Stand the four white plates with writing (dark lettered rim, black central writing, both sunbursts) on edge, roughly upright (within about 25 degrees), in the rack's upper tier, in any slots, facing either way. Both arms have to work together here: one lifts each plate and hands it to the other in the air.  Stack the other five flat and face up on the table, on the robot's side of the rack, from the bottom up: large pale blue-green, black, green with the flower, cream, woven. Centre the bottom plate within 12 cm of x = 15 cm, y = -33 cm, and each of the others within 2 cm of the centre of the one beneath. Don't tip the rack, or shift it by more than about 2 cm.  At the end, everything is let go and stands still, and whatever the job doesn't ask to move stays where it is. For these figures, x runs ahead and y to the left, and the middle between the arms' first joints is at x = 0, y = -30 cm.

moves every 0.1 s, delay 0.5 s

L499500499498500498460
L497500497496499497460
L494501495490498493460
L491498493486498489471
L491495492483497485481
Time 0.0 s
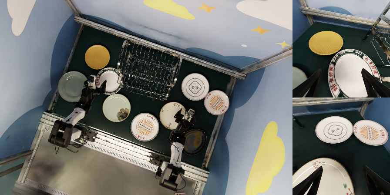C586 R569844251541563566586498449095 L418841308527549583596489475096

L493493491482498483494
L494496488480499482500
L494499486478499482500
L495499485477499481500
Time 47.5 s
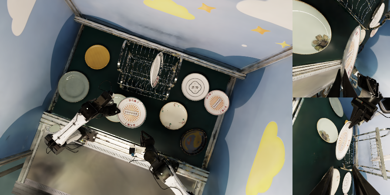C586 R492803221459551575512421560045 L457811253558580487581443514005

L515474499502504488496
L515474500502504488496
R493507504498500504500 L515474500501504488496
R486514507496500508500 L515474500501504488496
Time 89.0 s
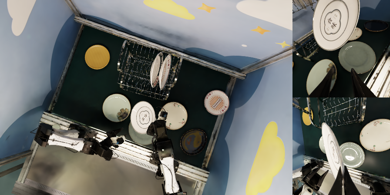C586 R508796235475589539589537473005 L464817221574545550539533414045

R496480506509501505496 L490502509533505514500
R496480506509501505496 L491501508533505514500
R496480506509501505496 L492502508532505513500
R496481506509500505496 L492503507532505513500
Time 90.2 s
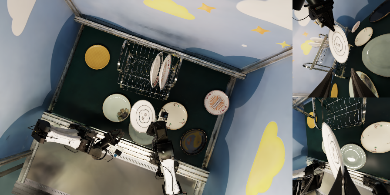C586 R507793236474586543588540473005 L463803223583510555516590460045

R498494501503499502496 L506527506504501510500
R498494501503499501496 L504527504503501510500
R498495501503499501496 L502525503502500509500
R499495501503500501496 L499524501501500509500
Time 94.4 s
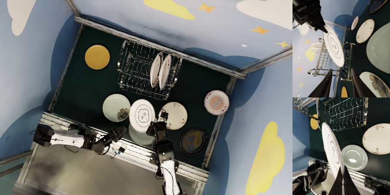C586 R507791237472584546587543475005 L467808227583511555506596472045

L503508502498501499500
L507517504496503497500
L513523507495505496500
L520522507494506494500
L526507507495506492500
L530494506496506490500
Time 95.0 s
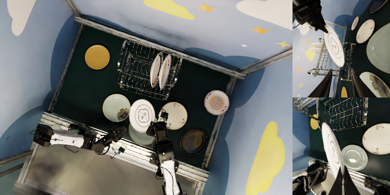C586 R507791237472584546587543475005 L467808227583511555507596471045

L529486505497505490500
L529481503498504490500
L523478499499503491500
L516480497499503492500
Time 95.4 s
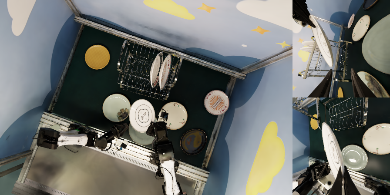C586 R507791237472584546587543475005 L470820232583516553503594467045

L510484497500502494460
L508486498500501495460
L507487499500501495477
L507487499500501495500
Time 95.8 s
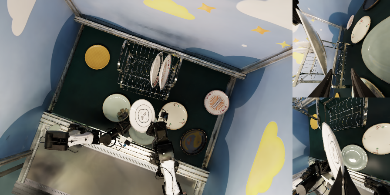C586 R507791237472584546587542475005 L477821235585515551505594465045

L507487499500500495500
L507487499500500495500
L507488499500500495500
L507488499500500495500
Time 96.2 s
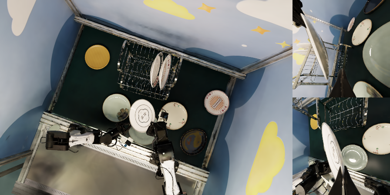C586 R507791237472584546587542474005 L477820234586514550505593465000

L507488499500500496500
L506489499500500496500
R501500500500500500538 L506489499500500496500
R501500500500500500538 L506489499500500496500
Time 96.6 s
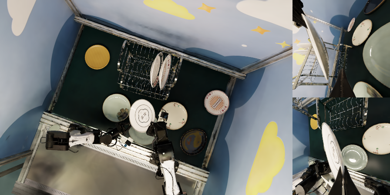C586 R507791237472584546587542474005 L477819234586513550506593465000

R501502498499500499525 L506489499500500496500
R502507495496500498500 L507487499500500495500
R504510494494500497500 L506489499500500496500
R505512493493501497500 L505493499
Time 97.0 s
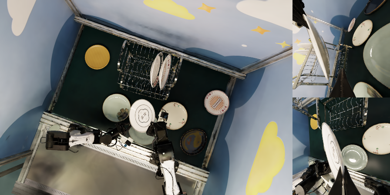C586 R506791237471584547586544475016 L477819234586513550506593465000

R507507490493501496500 L503497499
R509502487493501496500 L503498499
R511495483493501496500 L503498499
R513492480493501496500 L503498499
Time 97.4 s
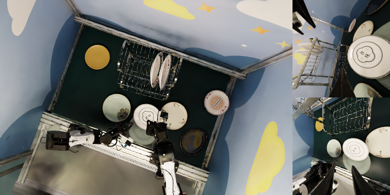C586 R505788238469580551586547478041 L478817234586511549509593464000

R513495479492500496500 L503498499
R512500478491500495500 L503498499
R510503479490499495500 L502499499
R509506482490499495500
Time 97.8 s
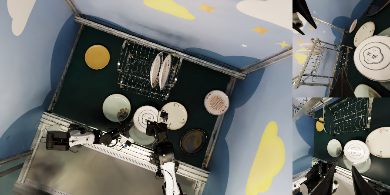C586 R506786238469580552585548478041 L478817234586511549509593464000

R509507483490500495500
R509509485490500495500 L502499499
R509508485490500495500
R509507486491500495500
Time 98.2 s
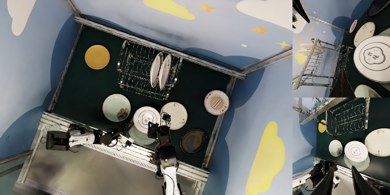C586 R507780235469579553585548478041 L479817234586511549509593464000

R509510487490500496500
R508513489490500496500
R507515490490500496500
R505515491491499495500
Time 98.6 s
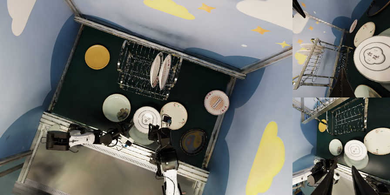C586 R508777233469579553585548479041 L479817234586510549509593464000

R505514492491500495500
R505514492491500495500
R506514492491500495500
R507514492491500495500
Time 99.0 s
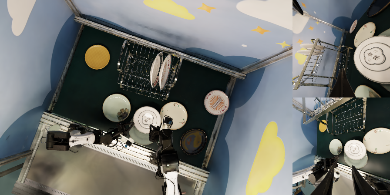C586 R509776232469579553585548478041 L479816234586510549509593464000

R506514492491500495500
R506514492491500495500
R506514492491500496500
R506514492491500495500
R505514492491500495500
R505514492491500495500
R506514493491500495500
R507514493491500495500
R506514493491500495500
R505514493491500495500
R505514493491500496500
R506514493491500496500
R506514493491500496500
R506514493491500495500
R506514493491500495500
R506514493491500495500
R506515493491500495500
R506515493491500495500
R506515493491500495500 L499502501497499500527
R506515493491500495500 L499503502494499500527
R506515493491500495500 L497506505487497500518
R505514493492500496500 L496509506481495501500
R504510494494501497500 L494509509475494500500
R504506495496501498500 L493511510472493500500
R503504496497501498500 L492515511470492501500
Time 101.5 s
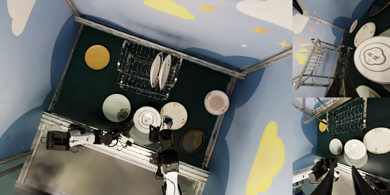C586 R509776232468580552585548479041 L479817234586511549509593463026

R503503497497501498500 L492519508469493503500
R503503498 L491520508469493503500
R503503498 L490520507469493502500
R502503498 L490519506469493502500
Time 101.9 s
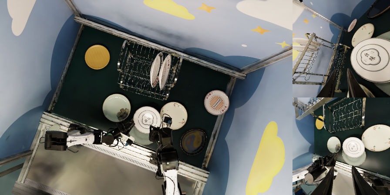C586 R509779231470583547586545477041 L479817237584519551513584447027

R502503497 L491519505469493502500
R502503498 L491516505469494502500
R502503498 L491515504469494501500
R502503498 L491515503468494501500
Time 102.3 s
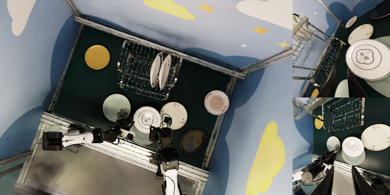C586 R510779231470583547586544476041 L478821240580534550517567427027

R502503498 L491515501468494501500
R502503498 L492514501468494501500
R502503498 L492515500469494501500
R502502498 L492517500469494502500
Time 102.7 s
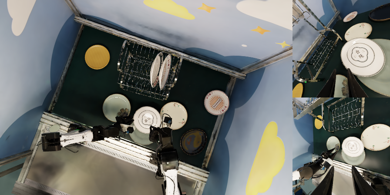C586 R510779231470583547586544476041 L476825243576548544522544413027

R502502499 L492519499468495503500
L493518499468495503500
L493516499468495502500
L493515497468495502500
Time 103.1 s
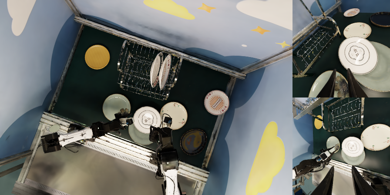C586 R510779230471584546587544476041 L475827246573558535530518406027

L493515497468495502500
L493514497468495502500
L493514497468495502500
L493513496468495501500
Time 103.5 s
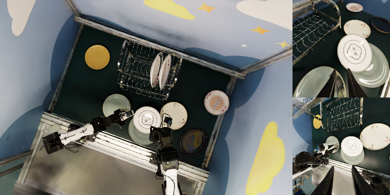C586 R510780230471584546587543475041 L473831249571567522537492407027

L493512496468495501500
L494511495468495501500
L494511495469495501500
L498511493474497501500
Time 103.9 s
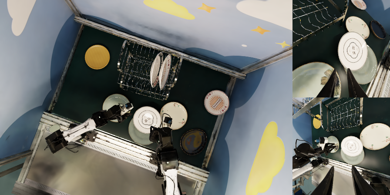C586 R510780230472584545587543475041 L472835252569572508544467417027

L501511490480498501500
L503510489485500500500
L503507491489500500500
L505506493492500499500
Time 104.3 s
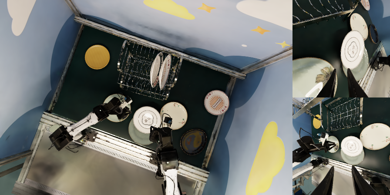C586 R510780230472584545587543475041 L471839254569572493550445433027

L506505494495500499500
L507505494496500499500
L505504495497500500500
L503504494497501500500
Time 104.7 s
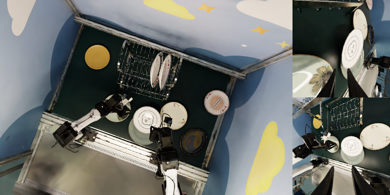C586 R510780230472584545587543475041 L472842253569571483552436443027

L501503495
L500502496
L500501496
L499502495
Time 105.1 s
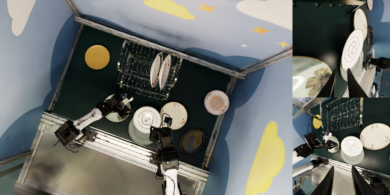C586 R510780230472584545587543475041 L473844253569570483552435445027

L499502495
L499502495
L499502495
L499502495
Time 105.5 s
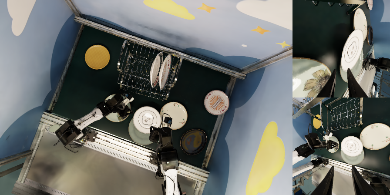C586 R510780230472584545587543475041 L474844253570570483552435445027

L499502495
L499502496
L499501497
L498501498
L498501498
L498502499
L498502499
L498502499
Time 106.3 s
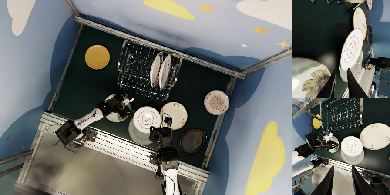C586 R510780230472584545587543475041 L474844252570569481551434446027

L498501499
L498501499
L498501499
L498501499
L498501499
L499501499
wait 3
L506505499501503503500
L513509499501506505500
